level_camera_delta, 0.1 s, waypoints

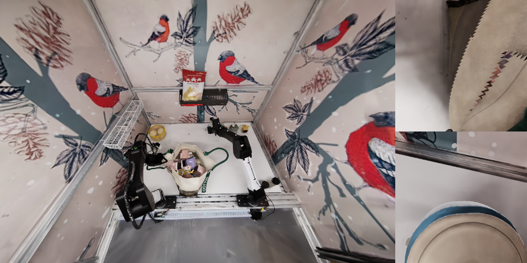R 132 837 745, -20 68 71, 96 0 28, 61. L -227 710 336, 53 81 26, 84 -54 -3, 10. Camera 884, 0 76 65, 100 0 0

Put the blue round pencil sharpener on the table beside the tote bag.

R497493502502499502460 L500500500500501500495
